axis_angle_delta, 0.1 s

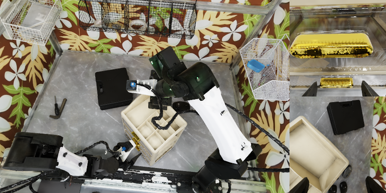R 253 -57 351, 38 36 -85, 91 2 41, 80. L 123 -3 61, 65 -66 -37, -72 -70 -1, 66. Camera -91 -46 887, 52 2 -86, 9 -100 3

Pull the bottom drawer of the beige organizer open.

right rotation: 0.37 0.38 -0.85 0.2; gripper: 8.0
left position: -0.1 0.0 0.0; rotation: -0.57 -0.06 -0.82 0.4; gripper: 6.6
